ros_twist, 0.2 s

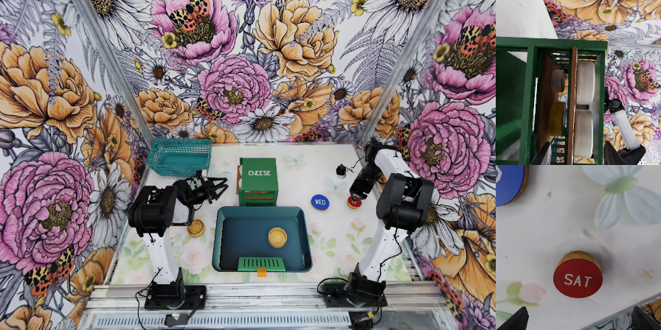R 369 -414 89, -2 0 -100, 78 -63 -1, 82. L 393 150 134, 48 -88 -2, 3 0 100, 42. Camera -133 47 886, 64 1 -77, -1 -100 -2

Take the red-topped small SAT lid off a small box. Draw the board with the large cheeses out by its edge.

right_twist: {linear: {x: 0.000, y: -0.002, z: 0.000}, angular: {x: 0.00, y: 0.00, z: 0.00}}
right_gripper: {position: 0.082}
left_twist: {linear: {x: 0.000, y: 0.001, z: 0.001}, angular: {x: 0.00, y: 0.00, z: 0.00}}
left_gripper: {position: 0.042}
